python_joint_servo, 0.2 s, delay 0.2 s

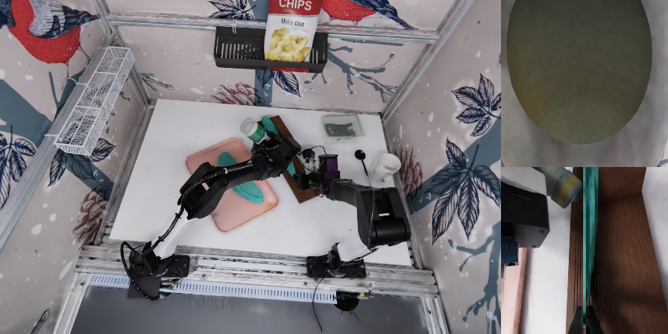R joints 7 90 34 6 -24 -1, 340 -189 43, 52 50 -69, 39 -86 -32, 2. L joints -52 135 106 -13 -63 101, 460 -48 140, 91 29 -30, -42 67 -61, 62. Camera -151 11 969, 50 -2 -87, 0 -100 2
right.servo_j([0.118, 1.574, 0.597, 0.109, -0.421, -0.012])
right.gripper.move(0.002)
left.servo_j([-0.910, 2.357, 1.854, -0.232, -1.108, 1.759])
left.gripper.move(0.062)

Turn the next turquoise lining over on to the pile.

right.servo_j([0.117, 1.564, 0.593, 0.118, -0.425, -0.013])
right.gripper.move(0.001)
left.servo_j([-0.910, 2.358, 1.854, -0.232, -1.108, 1.759])
left.gripper.move(0.022)
